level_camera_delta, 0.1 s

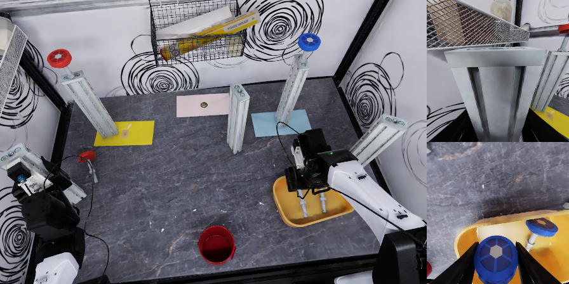R 252 776 300, -3 98 20, 100 1 10, 58. L -464 603 274, -67 0 74, 74 1 67, 61. Camera 865, -1 87 50, 100 1 0

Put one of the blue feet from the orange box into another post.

R500483503503500500481 L499495499502500502478
